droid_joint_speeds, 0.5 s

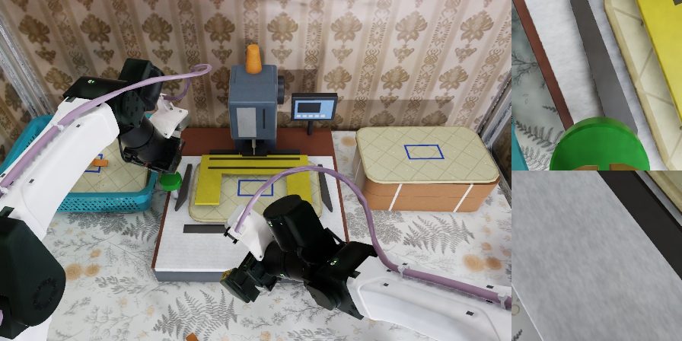R joints 41 100 60 -1 -8 -14, 332 35 111, 45 61 -66, 85 -52 9, 92. L joints -15 125 124 -68 3 8, 490 190 167, 34 -12 -93, -35 -94 0, 0. Camera 8 -4 704, 66 3 -75, 2 -100 -2

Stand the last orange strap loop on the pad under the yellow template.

[-0.06, 0.24, 0.39, -0.72, -0.63, -0.91, 0.00, 0.01, 0.01, 0.01, -0.01, 0.01, 0.00, 1.00]
